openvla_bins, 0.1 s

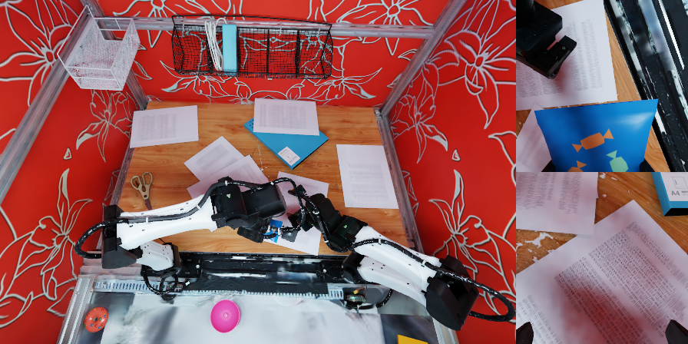R 150 127 910, -35 -18 92, 81 -56 20, 95. L 18 157 745, 31 36 88, -39 89 -23, 53. Camera 939, 2 -47 -88

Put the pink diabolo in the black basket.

124 132 124 125 129 122 253 124 121 126 129 130 120 113
